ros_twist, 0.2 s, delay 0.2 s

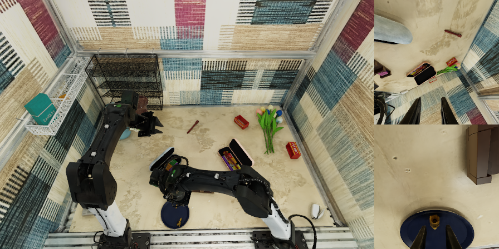R 152 96 37, 1 3 -100, -29 -96 -3, 25. L 396 169 228, 28 -60 -75, 91 -9 41, 25. Camera -108 54 875, 63 0 -77, -1 -100 -1

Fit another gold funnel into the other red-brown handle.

right_twist: {linear: {x: 0.002, y: 0.000, z: -0.029}, angular: {x: -0.06, y: 0.01, z: 0.00}}
right_gripper: {position: 0.026}
left_twist: {linear: {x: 0.000, y: 0.000, z: 0.000}, angular: {x: 0.00, y: 0.00, z: 0.00}}
left_gripper: {position: 0.026}
